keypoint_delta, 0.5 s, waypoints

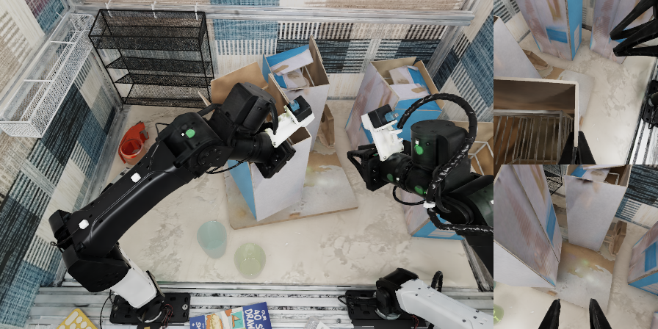R 225 518 378, -40 54 74, 88 0 47, 26. L 78 504 375, 67 64 37, 46 2 -89, 3. Camera 861, -2 83 56, 100 2 0

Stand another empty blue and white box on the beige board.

R464519449486499490491500499 L519508523516492470528490465
